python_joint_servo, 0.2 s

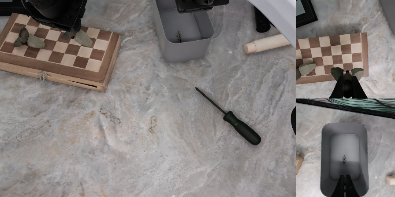R joints 22 132 126 -55 6 11, 529 -111 150, 50 8 -86, 16 -99 0, 3. L joints -18 125 120 -68 3 2, 464 141 153, 27 -14 -95, -36 -93 4, 14. Camera 56 2 630, 44 -3 -90, -2 -100 2
right.servo_j([0.387, 2.303, 2.192, -0.952, 0.109, 0.194])
right.gripper.move(0.003)
left.servo_j([-0.320, 2.181, 2.096, -1.187, 0.049, 0.027])
left.gripper.move(0.014)

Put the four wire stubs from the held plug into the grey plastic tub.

right.servo_j([0.386, 2.309, 2.201, -0.980, 0.101, 0.194])
right.gripper.move(0.000)
left.servo_j([-0.315, 2.176, 2.003, -1.121, 0.009, -0.002])
left.gripper.move(0.000)
